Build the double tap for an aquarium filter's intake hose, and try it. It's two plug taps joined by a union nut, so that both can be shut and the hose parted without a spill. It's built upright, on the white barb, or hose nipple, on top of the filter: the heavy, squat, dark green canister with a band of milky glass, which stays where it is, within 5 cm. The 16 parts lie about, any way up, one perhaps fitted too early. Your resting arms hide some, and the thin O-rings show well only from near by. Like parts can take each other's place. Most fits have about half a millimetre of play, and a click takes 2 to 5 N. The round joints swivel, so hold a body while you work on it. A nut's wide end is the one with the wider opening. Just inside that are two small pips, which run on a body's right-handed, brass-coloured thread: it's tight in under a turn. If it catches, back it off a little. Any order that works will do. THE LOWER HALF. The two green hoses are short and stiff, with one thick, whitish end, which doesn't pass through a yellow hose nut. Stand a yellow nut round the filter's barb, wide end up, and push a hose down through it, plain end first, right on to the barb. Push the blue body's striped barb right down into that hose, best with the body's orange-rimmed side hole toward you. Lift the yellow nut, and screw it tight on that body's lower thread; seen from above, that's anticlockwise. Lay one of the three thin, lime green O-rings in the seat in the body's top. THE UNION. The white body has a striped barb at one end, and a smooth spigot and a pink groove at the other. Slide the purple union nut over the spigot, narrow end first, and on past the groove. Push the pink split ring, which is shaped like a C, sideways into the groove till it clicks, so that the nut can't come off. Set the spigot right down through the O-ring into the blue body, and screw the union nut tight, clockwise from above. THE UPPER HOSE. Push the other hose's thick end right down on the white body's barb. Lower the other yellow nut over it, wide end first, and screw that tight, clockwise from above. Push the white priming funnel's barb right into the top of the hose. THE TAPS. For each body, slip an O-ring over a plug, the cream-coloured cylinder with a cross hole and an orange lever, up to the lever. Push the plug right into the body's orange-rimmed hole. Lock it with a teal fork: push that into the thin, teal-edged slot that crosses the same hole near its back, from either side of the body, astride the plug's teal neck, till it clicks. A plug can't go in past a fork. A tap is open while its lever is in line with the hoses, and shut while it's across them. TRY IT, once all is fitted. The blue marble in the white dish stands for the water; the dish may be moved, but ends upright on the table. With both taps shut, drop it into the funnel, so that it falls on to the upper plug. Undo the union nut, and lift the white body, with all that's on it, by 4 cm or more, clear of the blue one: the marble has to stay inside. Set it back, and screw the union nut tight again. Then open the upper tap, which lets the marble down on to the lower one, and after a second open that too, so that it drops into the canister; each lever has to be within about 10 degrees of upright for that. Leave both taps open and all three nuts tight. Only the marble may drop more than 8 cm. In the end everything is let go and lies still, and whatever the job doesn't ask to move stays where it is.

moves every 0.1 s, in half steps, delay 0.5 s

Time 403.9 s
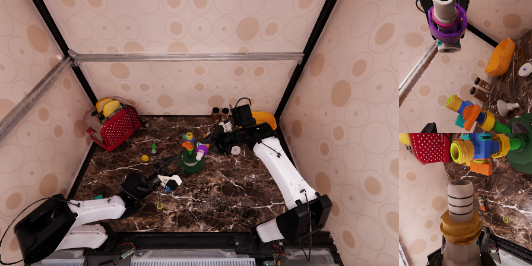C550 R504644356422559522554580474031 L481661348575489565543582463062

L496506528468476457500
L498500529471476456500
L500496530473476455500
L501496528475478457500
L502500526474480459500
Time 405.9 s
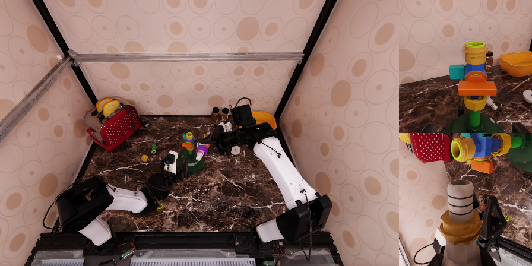C550 R504644356422559521553580474031 L480672363535499594594500465062

L508498507
L509498505
L509498505
L507498505
L505502504
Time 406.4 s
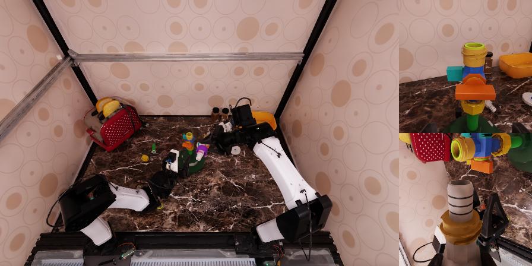C550 R504644356422559521553580474031 L481672364534499594594499466062

hold
hold
hold
hold
hold
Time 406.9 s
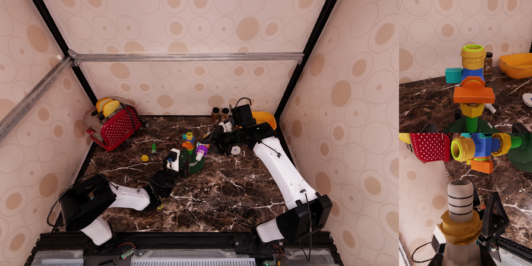C550 R504644356422559521553580474031 L482671365534499594594499466062

L510500514499504502500
L520502528498508506500
L520504526498508506500
L519504524498508506500
L517506519499506504500
L515502522
L512502521
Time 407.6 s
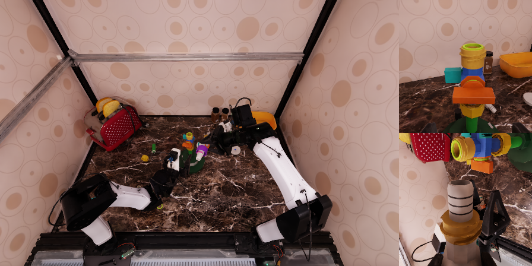C550 R504644356422559521553580474031 L483671368534500594594500466062

L509500512
L507500509
L509500510502502501500
L510500514
L507500515
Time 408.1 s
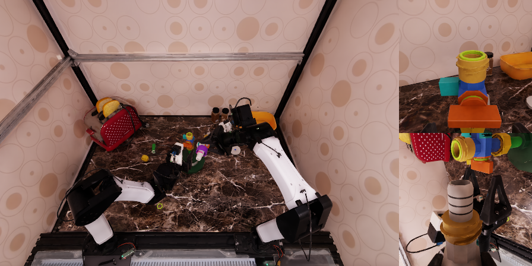C550 R504644356422559521553580474031 L485671373535501594594501465062

L504496512
L504494506
L506496500
L507500498
L505500498
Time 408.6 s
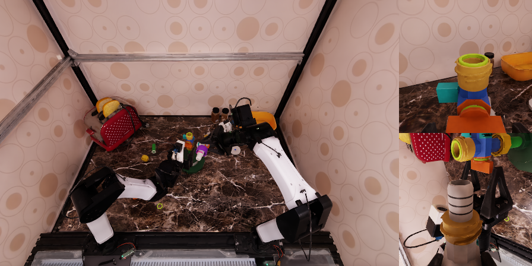C550 R504644356422559521553580474031 L486672376535501594594501465062

L505500498
hold
hold
hold
hold
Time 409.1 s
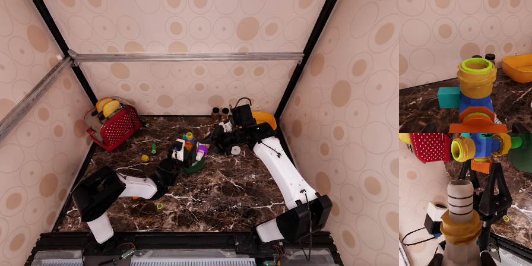C550 R504644356422559521553580474031 L486671377535501594594501465062

R507500505507500498490 L500498500501498498472
R512498508517498495490 L500498500501498498472
R518496515523496493490 L500498500501498498486
R521494514528496493490 L497498501501498498490
R521492514532494492490 L497498501501498498490
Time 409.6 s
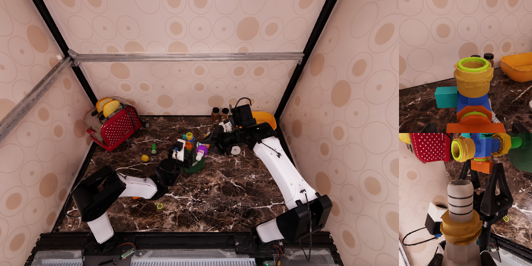C550 R504644356422559521553580474031 L487671377536501593593502464062

R521492514535494491490 L499498502501498498490
R520498515537492490490 L500498500
R519502519539494490490
R517502523542494489490
R517496525546494489490
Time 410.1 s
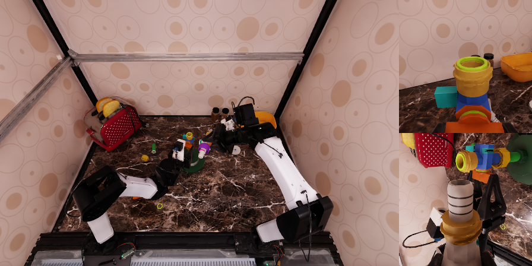C550 R507643359423558527555581482031 L487672377536501593593502464045

R514490528551492486490
R512486532556492486490
R506486532558492486490
R501486532560494487490
R496484530560494487490
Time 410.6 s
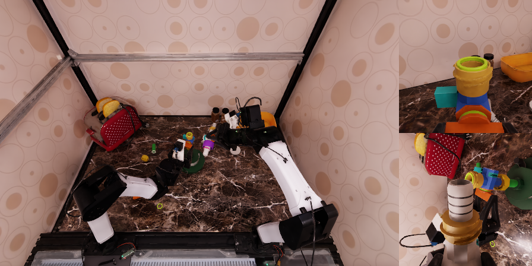C550 R510640362425554538559581502031 L487672377536500593593502464045

R493480532562494486490
R488476534562494486490
R481476531562494486490
R473476529562494488490
R469476527563496488490
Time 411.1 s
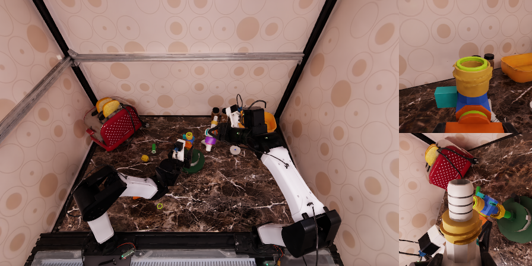C550 R512638368427544552564570530031 L487672377535500594594501465045

R465474526563496488490
R463472527563496488490
R458472528561496489490
R456480529557498488490
R454494528549498487490
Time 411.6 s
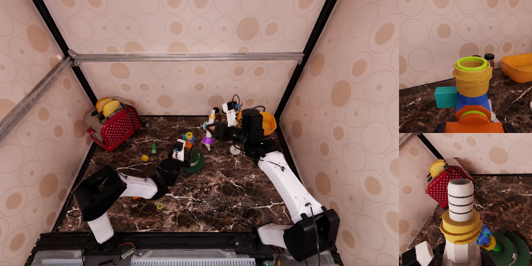C550 R510636373428532561567553552031 L487672377535500594594501465045

R455502527544498488490
R455504525541500491490
R456504523537500490490
R457504519534500493490
R458502517532500494490
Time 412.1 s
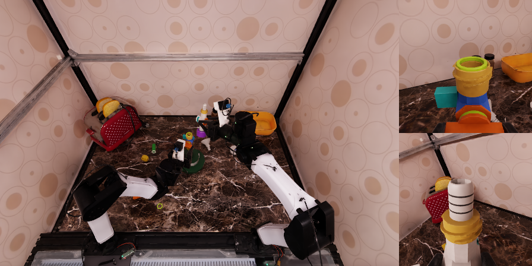C550 R501630377426513566567525570031 L487672377535500594594501465045

R464514513525500496490
R470524508516498497490
R477534507510498497490
R483534505505500498490
R487536502
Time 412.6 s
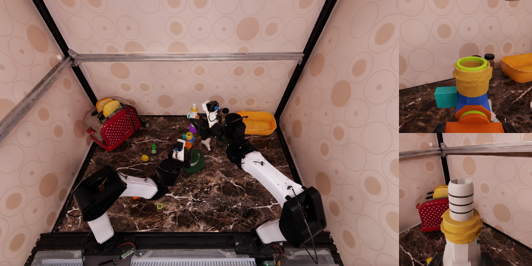C550 R493630381425503566566508575031 L487672377535500594594501465045

R489538500
R493540502499500497490
R492544504
R492546504496500494490
R493544502496500494490
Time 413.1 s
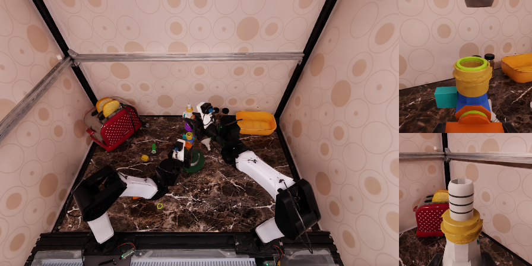C550 R489631382424498565565500576031 L487672377535500594594501465045

R493538502495500496490
R493536502
R493532502
R493532502
R493532502
